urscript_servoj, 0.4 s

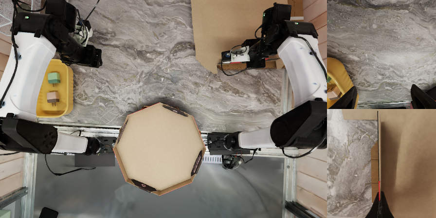R joints -6 104 80 -63 0 -99, 339 -337 85, 3 2 -100, 100 5 4, 1. L joints -6 105 92 -77 0 3, 338 264 130, -1 0 -100, -17 -98 0, 79. Camera 139 -13 739, 2 0 -100, -3 -100 0
servoj([-0.1048, 1.8142, 1.3962, -1.1072, -0.0075, -1.7295]) # right
rq_move(252) # right
servoj([-0.1103, 1.8256, 1.5985, -1.3473, 0.0019, 0.0601]) # left
rq_move(40) # left

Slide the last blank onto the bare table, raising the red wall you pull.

servoj([0.1172, 1.7564, 1.2996, -1.1128, 0.0184, -1.4857]) # right
rq_move(255) # right
servoj([-0.1036, 1.8619, 1.6314, -1.3433, 0.0025, 0.0509]) # left
rq_move(35) # left
